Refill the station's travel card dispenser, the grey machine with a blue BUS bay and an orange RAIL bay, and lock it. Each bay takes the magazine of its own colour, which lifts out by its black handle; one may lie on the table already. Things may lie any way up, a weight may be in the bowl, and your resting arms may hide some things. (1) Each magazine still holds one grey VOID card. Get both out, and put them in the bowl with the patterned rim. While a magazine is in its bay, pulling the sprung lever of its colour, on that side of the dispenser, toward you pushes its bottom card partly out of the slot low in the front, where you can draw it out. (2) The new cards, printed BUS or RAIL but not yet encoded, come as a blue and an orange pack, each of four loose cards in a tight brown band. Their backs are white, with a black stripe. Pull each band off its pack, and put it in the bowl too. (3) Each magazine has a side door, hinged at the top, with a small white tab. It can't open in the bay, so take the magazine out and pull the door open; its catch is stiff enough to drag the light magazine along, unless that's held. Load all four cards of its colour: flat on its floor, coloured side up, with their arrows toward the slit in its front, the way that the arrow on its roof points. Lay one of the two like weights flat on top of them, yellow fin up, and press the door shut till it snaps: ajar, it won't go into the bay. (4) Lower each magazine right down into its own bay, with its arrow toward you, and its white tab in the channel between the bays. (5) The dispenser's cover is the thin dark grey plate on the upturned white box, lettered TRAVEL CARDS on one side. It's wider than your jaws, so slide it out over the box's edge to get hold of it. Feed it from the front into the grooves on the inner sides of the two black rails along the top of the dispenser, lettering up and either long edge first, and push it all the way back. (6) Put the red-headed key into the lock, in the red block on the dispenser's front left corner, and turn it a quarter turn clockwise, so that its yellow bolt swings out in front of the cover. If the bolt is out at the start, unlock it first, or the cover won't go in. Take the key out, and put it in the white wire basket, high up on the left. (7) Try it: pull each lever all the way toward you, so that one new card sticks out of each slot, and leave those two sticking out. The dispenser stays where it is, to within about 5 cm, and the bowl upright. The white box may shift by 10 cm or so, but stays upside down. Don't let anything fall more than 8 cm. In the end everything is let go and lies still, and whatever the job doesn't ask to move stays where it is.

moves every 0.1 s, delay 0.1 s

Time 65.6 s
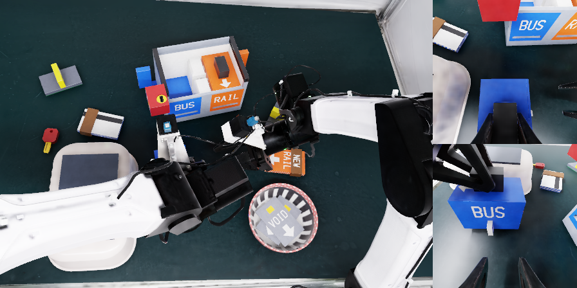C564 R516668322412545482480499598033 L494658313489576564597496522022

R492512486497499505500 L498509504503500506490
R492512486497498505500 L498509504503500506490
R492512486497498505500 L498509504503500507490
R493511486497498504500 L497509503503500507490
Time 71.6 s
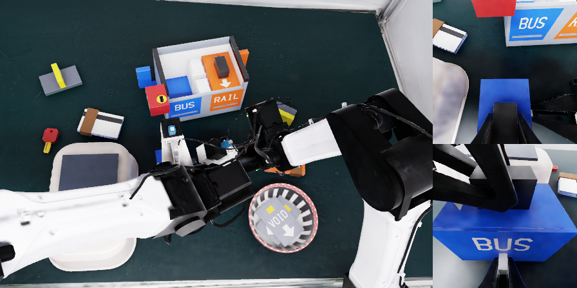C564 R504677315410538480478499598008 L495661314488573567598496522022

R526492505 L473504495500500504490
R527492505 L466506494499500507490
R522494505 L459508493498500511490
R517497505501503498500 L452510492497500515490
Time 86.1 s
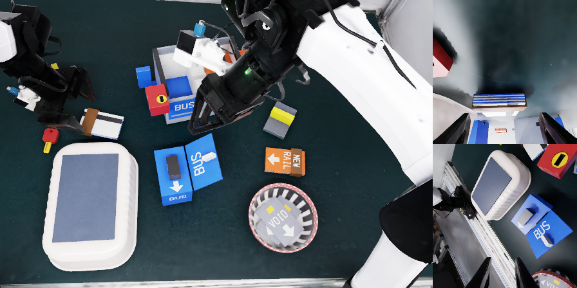C564 R504624316444579475556557560025 L446674347543590496515498599075

L506516494
L504513495
L503511496
L502509495
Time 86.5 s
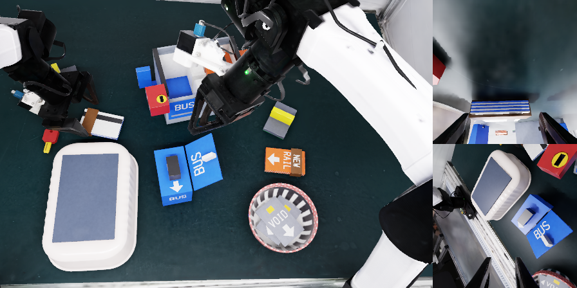C564 R504624316444579475556557560025 L447675347543590496515497599075

L502509495
L502509494
L502509494
L502508495498501501460
L501505497498501501460
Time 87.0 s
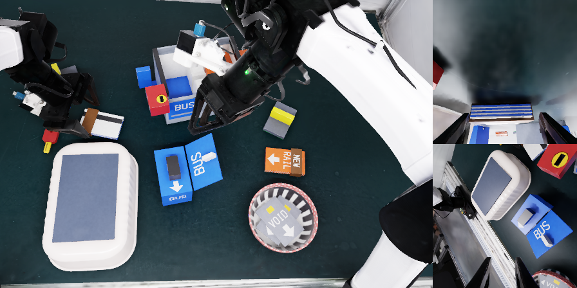C564 R504624316444579475556557560025 L448677345543590494515499599059

L500502499499501501460
L500502499500501501460
L500502499500501501460
L500502499
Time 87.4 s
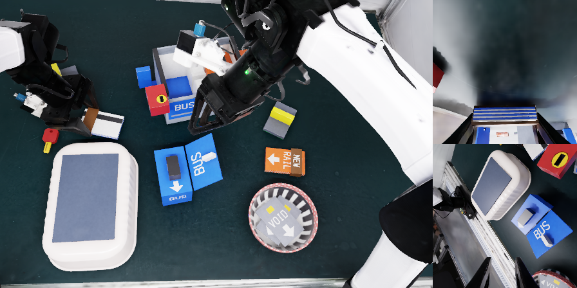C564 R504624315444579475556558560025 L448677345542590494516499599059

L500502499
L500502499
L501502499
L501502499
L501502499
L500502499
L501502499
L501489499
L501476499
L503460501502508498490
L504446504505516496490
L505441505510523493490
L507445500511528492490
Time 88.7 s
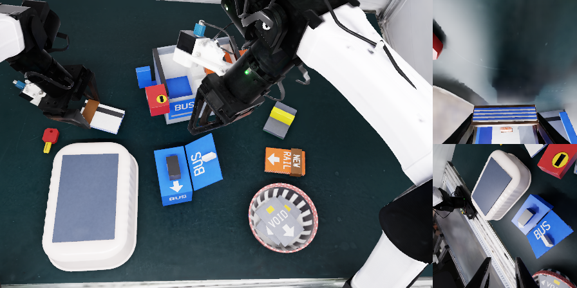C564 R504624315444579475556558560025 L449666349542591495527493596059

L508451492510532491490
L509451492511534489490
L509453491513535488490
L508455489514535487490
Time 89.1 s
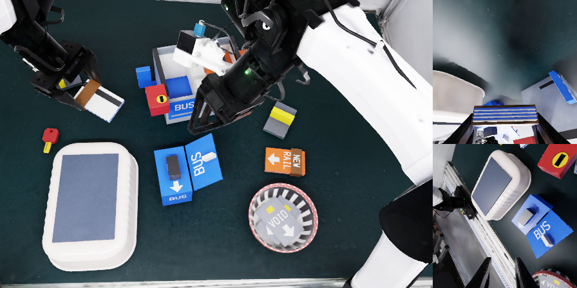C564 R504624315444579475556558560025 L451654350545589492554480581059

L507459487515534487490
L507460487517533487490
L506462487518532487490
L506460487520531486490
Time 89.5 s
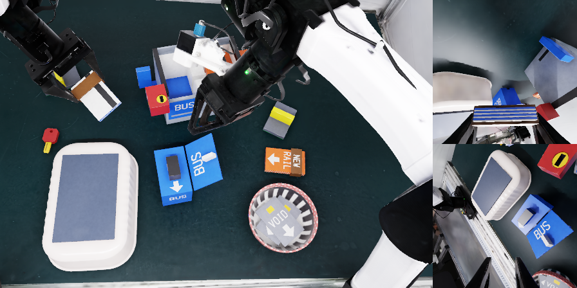C564 R504624315444579475556558560025 L453648347549586488575466557059

L505456488524530486490
L505452488526529485490
L504450485529528485490
L505451483529527485490
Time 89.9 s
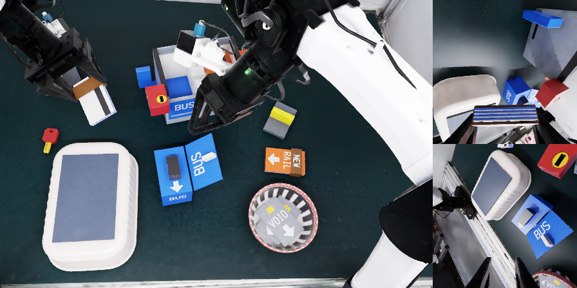C564 R504624315444579475556558560025 L455642344553584488583451526059

L505456481530527485490
L505459484533527485490
L504463485534526486490
L504463487535524486490
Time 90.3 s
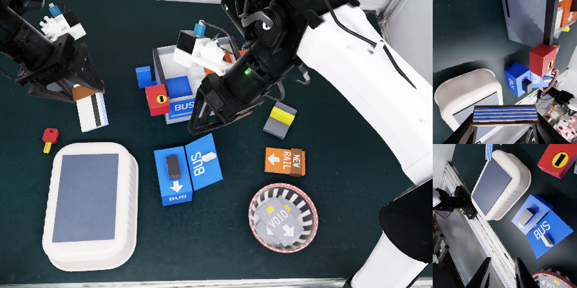C564 R504624315444579475556558560025 L456637336558581490581441493059

L504465486538524487490
L505466485540524487490
L506468483542524488490
L508468485544524489490
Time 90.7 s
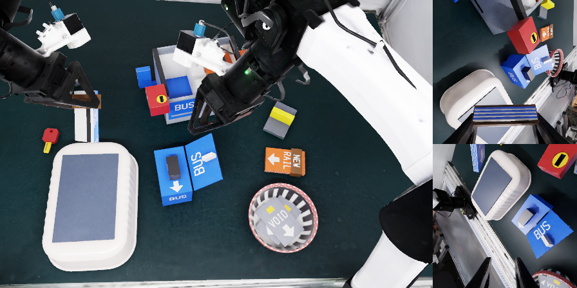C564 R504624315444579475556558560025 L457633328562579497571443459059

L508471486543522491490
L509473487543520492490
L510475488543519494490
L512476487543519496490
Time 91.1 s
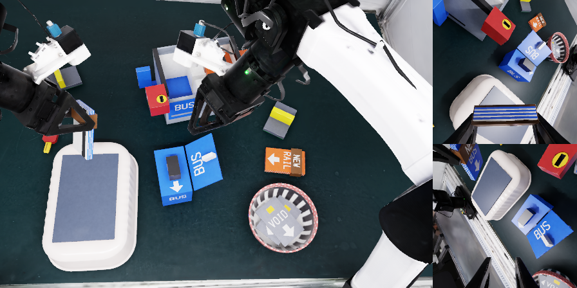C564 R504624315444579475556558560025 L457633320564576508560458432059

L514477488544519498490
L513479488545518501490
L513481489546516504490
L513482491547515506490
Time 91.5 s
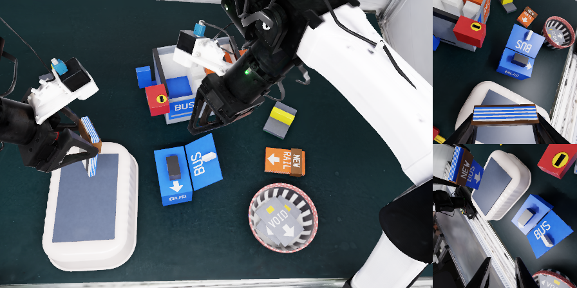C564 R504624315444579475556558560025 L462633311564574521545485412059

L514482494547513509490
L514483497547512510490
L514482501544509511490
L513481504542507512490
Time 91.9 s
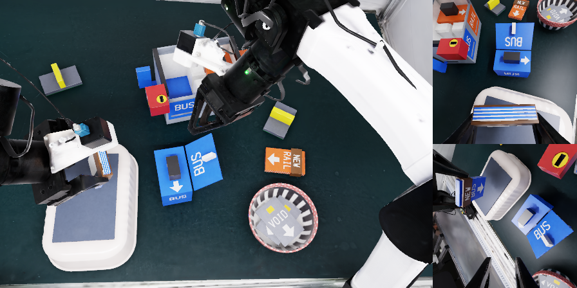C564 R504624315444579475556558560025 L467636303559573535528522407059

L515480507542506513490
L516481508542505514490
L517480510541503515490
L518478512540502515490
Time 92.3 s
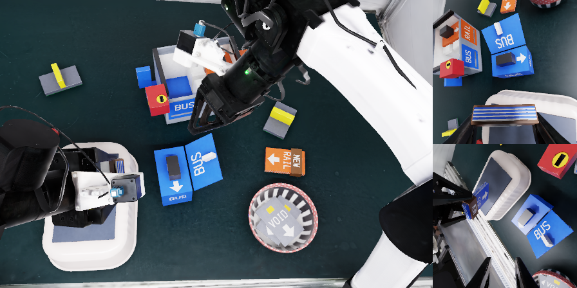C564 R504624315444579475556558560025 L474640298550572548506553415059

L520475516539501515490
L521476518537500515490
L522476519535499515490
L523475519533499515490
